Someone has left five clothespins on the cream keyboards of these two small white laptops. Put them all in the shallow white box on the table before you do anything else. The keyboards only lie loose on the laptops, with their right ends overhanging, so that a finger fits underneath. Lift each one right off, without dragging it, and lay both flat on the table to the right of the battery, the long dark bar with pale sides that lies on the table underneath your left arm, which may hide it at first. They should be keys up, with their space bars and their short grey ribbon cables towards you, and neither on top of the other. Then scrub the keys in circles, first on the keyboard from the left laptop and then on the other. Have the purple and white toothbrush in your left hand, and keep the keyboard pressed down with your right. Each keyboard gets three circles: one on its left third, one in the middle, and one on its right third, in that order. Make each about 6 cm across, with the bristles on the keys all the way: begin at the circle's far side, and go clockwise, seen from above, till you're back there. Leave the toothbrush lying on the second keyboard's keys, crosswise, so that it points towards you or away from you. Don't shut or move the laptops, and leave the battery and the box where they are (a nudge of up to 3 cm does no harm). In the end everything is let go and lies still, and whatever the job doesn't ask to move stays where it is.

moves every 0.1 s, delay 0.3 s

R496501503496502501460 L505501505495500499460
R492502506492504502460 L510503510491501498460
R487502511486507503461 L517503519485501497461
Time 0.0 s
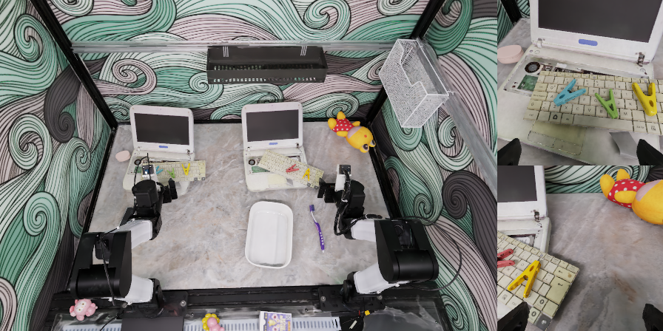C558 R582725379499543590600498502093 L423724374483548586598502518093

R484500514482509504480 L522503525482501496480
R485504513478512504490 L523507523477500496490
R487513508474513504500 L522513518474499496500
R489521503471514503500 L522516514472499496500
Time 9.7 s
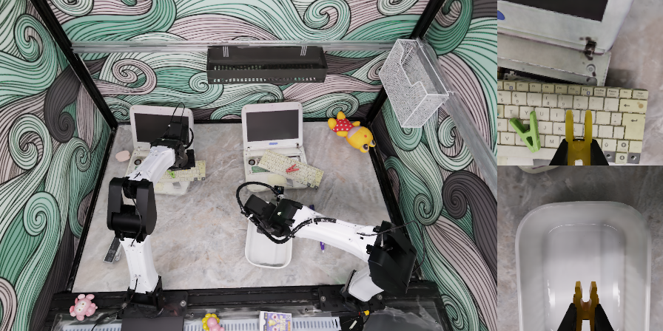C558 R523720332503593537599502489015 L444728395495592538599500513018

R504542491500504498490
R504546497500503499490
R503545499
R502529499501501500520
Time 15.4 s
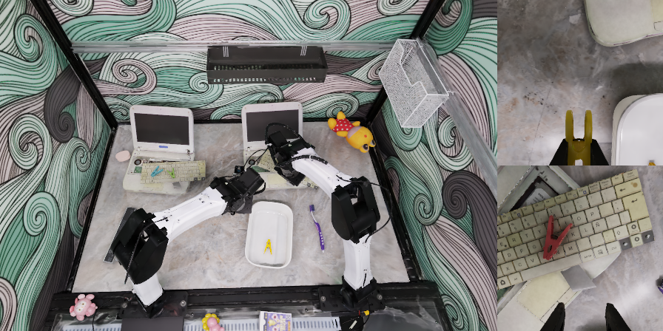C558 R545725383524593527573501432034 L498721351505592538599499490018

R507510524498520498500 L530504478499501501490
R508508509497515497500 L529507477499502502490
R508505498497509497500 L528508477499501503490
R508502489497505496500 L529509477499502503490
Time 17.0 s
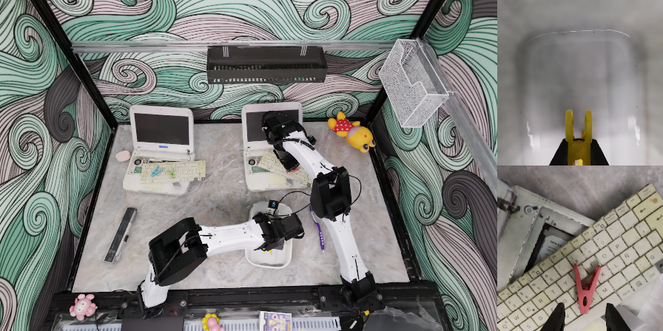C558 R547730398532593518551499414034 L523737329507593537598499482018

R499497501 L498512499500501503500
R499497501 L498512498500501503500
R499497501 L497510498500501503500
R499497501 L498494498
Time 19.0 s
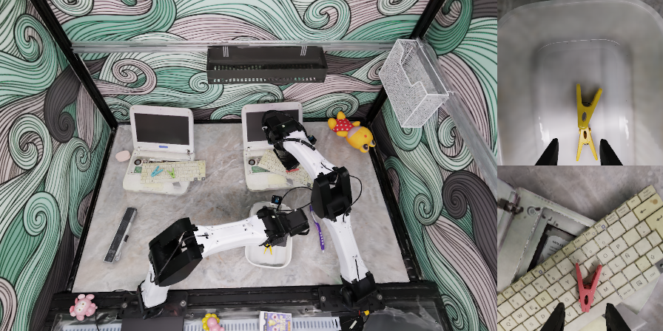C558 R546729398532593519551500414034 L523728330504593536598503482034

L503476501502500495500
L503476501502500495500
L503479501502500495500
L503487501
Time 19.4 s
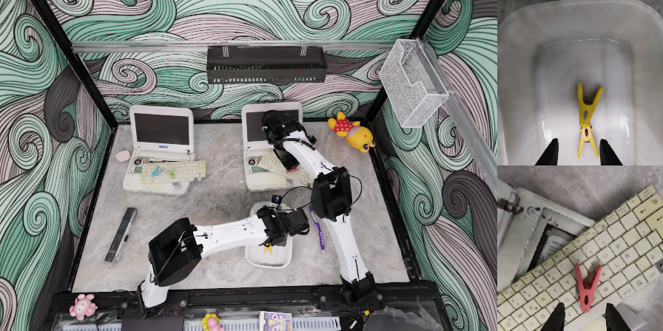C558 R546729398532593519551500414034 L522727329503593536598504482034

L500497500
L499503500
L499504500
L499504500
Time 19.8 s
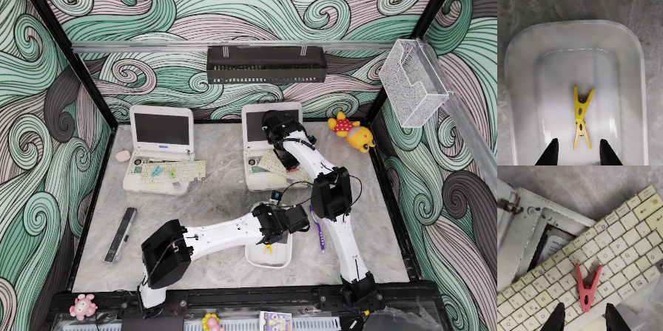C558 R546729398532593519551500414034 L524721330508592538598499482034

L500504500
L500504500
L500504500
L500504500
L500503500
L500503500
R500506500 L489502507499498501500
R500512500501500501500 L478500515499496501500
R500516500 L468499520499494501500
R499516501 L460496525500493500500
R497514505503500502500 L461490525501493498500
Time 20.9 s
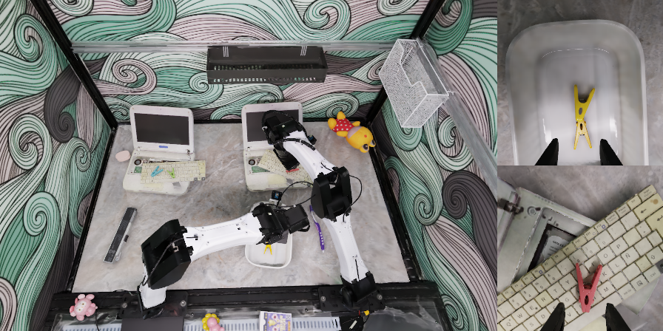C558 R546730398532593519551500414034 L523721330507592538598500482034

R497514504502500502500 L465487524501494497500
R497514501500500501500 L467489524501495497500
R497513499498500501500 L466493524500495497500
R498511498498500501466 L465496523500495498500
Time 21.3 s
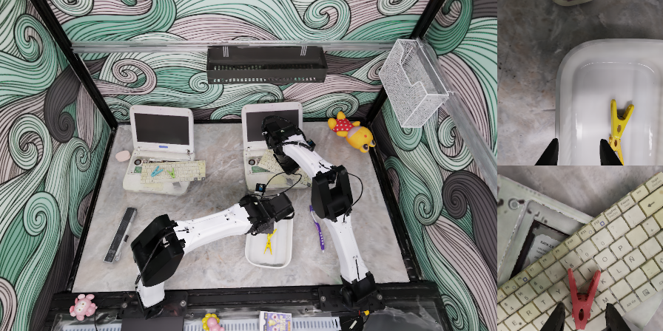C558 R547736397532593518551499414034 L511722338501593538600503491034

R499511498497500501466 L466496523500495497500
R499510498497500501484 L467497522501495497500
R499510497497500501486 L467497522501495497500
R498510497497500501486 L467498522501496497500
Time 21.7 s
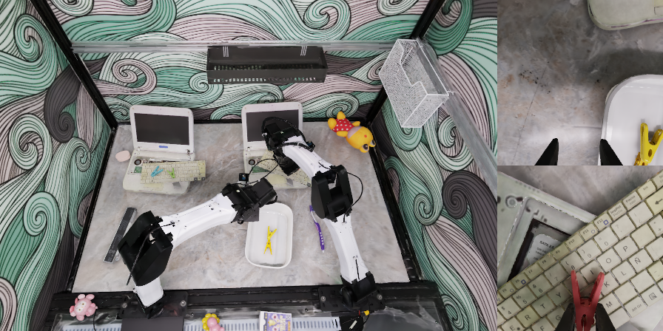C558 R547737397532593518551500414016 L499721346497593538600503500034

R498511497497500501486 L468499523501496496500
R498499498498500500490 L468500523501496496500
R499488499 L469500523501496496500
R499477500500500500490 L469499524501496496500
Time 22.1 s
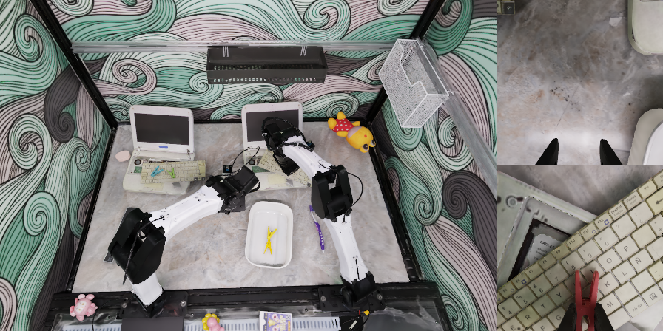C558 R547737398532593518551500414015 L487722353494593537600504508034

R502472501 L469500524502496497500
R503482497 L469501523502496497500
R504490496 L469503523501496497500
R504500495497500497490 L468505523500496498500
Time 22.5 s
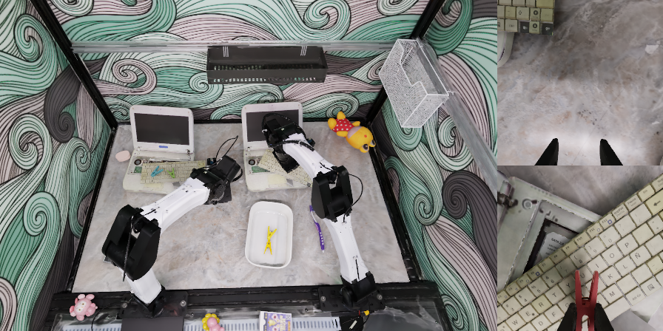C558 R545732399530593520551502414015 L475723361491593537599503516034

R504502496498500498490 L468507524500495498500
R503502498 L469508526500496498500
R503502499 L471507528501496497500
R502502499 L471503531502496497500
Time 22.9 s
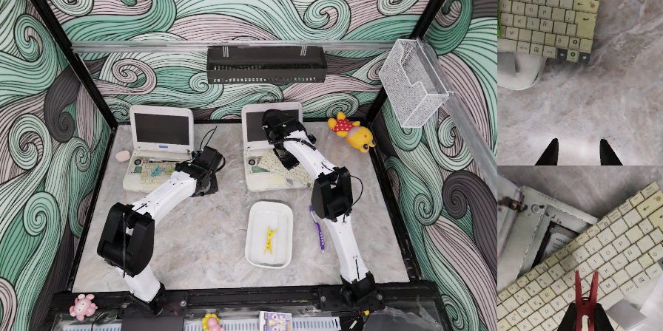C558 R546728398530593519551501414015 L463723368489592537597502524034

R502502499 L471502532503496497500
R502502499 L471502532503496497500
R502502499 L471503531502495497500
R502502499 L481502523502497498500
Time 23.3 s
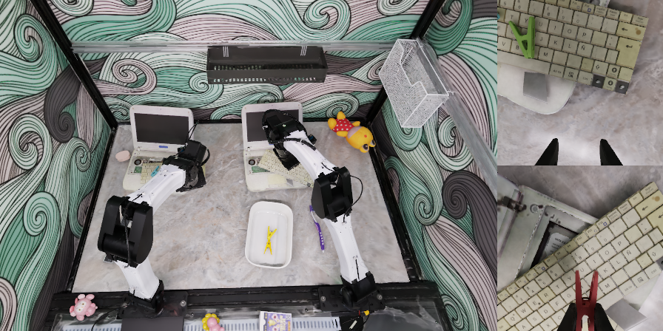C558 R546728398530593519551501414015 L451726375486593534595503532034

R502502499 L483501522502498498500
L485501519502499498500
L483501520502498498500
L485502516502498498500
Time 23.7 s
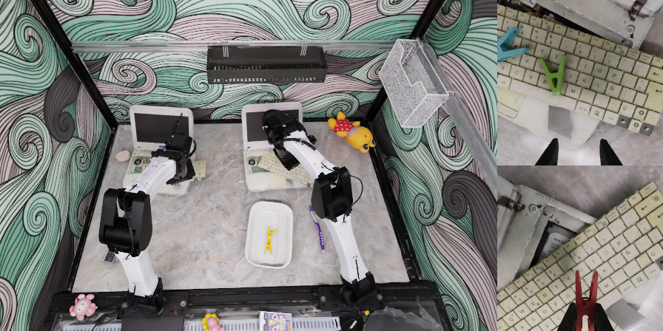C558 R546728398530593519551501414015 L442727382484593534592503538034

L488502514502499498500
L491501514502499498500
L492501515502499497500
L491501514502499497500
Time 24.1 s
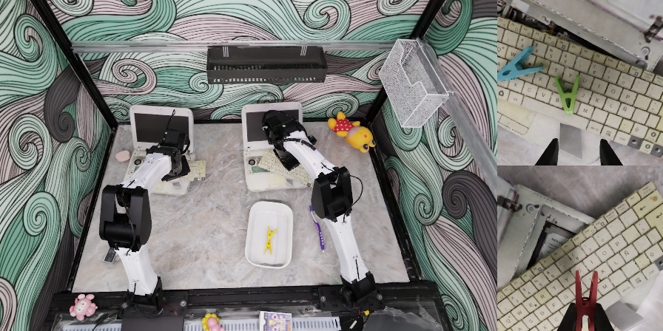C558 R546729398531593518551500414015 L437728385482593534591503541034

L492501512
L492501511
L493501512501500498500
L494501511
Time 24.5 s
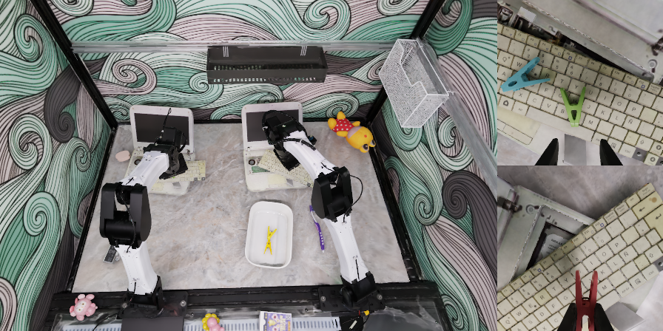C558 R546729398531593518551500414015 L434728388482592534590502543034

L496501509
L498501505
L499501504
L499501504
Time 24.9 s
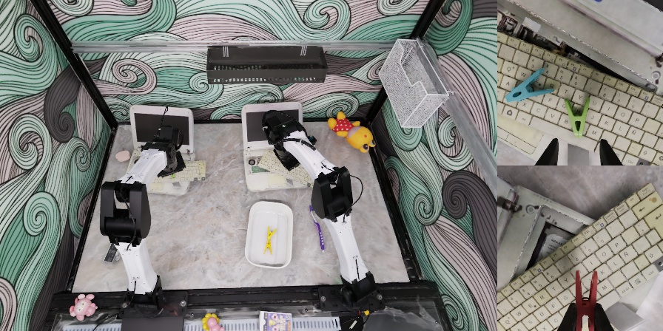C558 R546729398531593518551500414015 L432728390482592534590502543034

L499502504
L499501504
L499501503
hold
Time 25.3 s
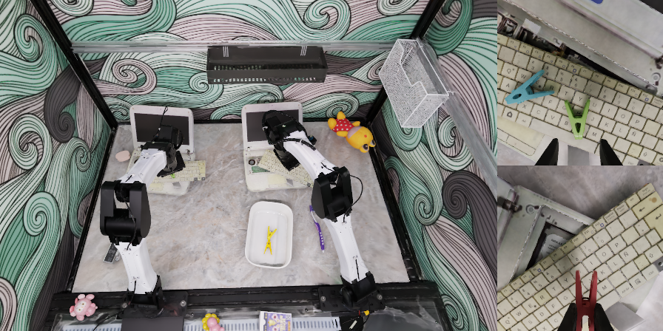C558 R546729398531593518551500414015 L432728390482592534590501543034

hold
hold
hold
hold
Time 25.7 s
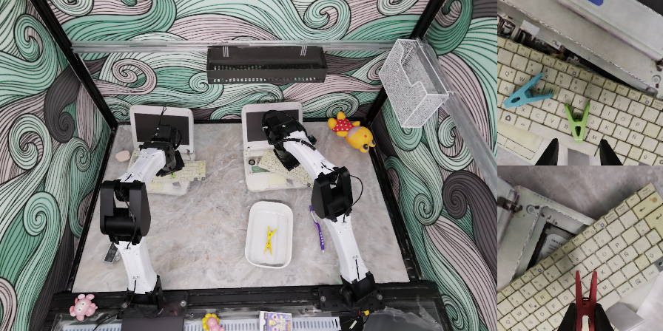C558 R546729398531593518551500414015 L431729391484593534590500543034

R497495491500495500490 L499508498
R493491481500491500490 L499517496499499500500
R490482472501486500490 L498523495
R482467473505482503490 L498528493
R478463474508479504490 L498528494
R478469474507479505490 L498526496
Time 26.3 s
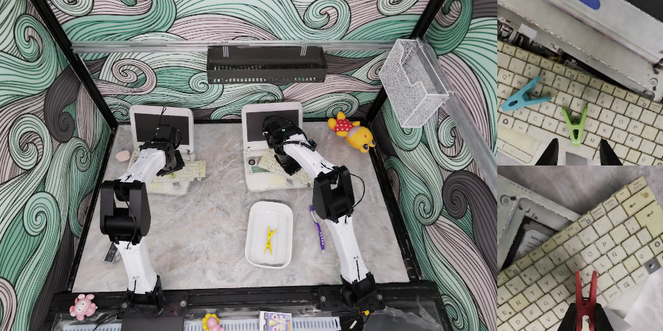C558 R548733392533593514554493416015 L431729392484592535590500543034

R480479473505479504490 L499520496498500500500
R480485472504478504490 L499516495
R479488471504478504490 L500511494498500500466
R478487470504478505490 L500509494498500500466
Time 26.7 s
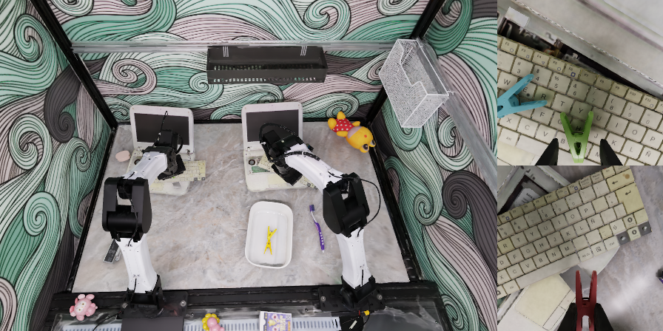C558 R544726380529593522570495429015 L431736391484593534590500543034

R476487470504478505490 L500508493498500500481
R476488469503478506490 L500508493498500500483
R476490468503478506490 L500508493498500500484
R477491468502478506490 L500508492498500500484
